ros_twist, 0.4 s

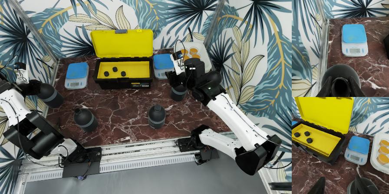R 289 -188 278, 82 32 -47, 37 -93 1, 46. L 326 482 233, 76 -1 -65, -2 -100 -1, 24. Camera -181 -28 852, 51 -4 -86, -10 -99 -2

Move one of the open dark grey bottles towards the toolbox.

right_twist: {linear: {x: 0.000, y: 0.000, z: 0.000}, angular: {x: 0.00, y: 0.00, z: 0.00}}
right_gripper: {position: 0.046}
left_twist: {linear: {x: -0.007, y: -0.121, z: -0.006}, angular: {x: -0.02, y: -0.01, z: -0.01}}
left_gripper: {position: 0.004}
